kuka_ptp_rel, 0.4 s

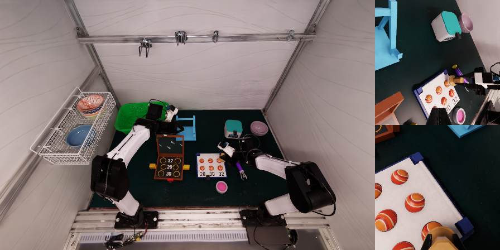R joints 14 84 35 -2 -27 -34, 309 -151 71, 43 57 -70, 83 -56 5, 21. L joints -16 94 80 -34 39 -14, 381 86 242, 32 -75 -57, -43 -66 62, 0. Camera -129 57 874, 65 0 -76, -1 -100 -1

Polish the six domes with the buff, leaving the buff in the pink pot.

R: PTP_REL {A1 0.57, A2 -2.79, A3 3.11, A4 -2.22, A5 -1.76, A6 -0.15}
R: GRIP(0.0)
